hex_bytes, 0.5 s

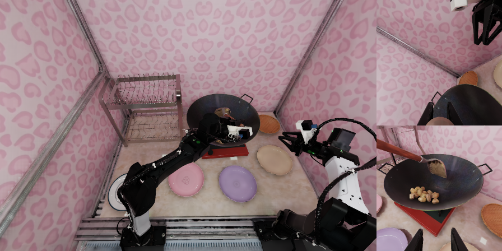R 413 580 430, -62 28 73, 77 2 64, 30. L 218 507 450, 90 4 42, 21 82 -53, 18. Camera 871, -2 75 66, 100 3 0

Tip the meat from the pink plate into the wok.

800800800800800800AB382580E7F280F80A805FFF
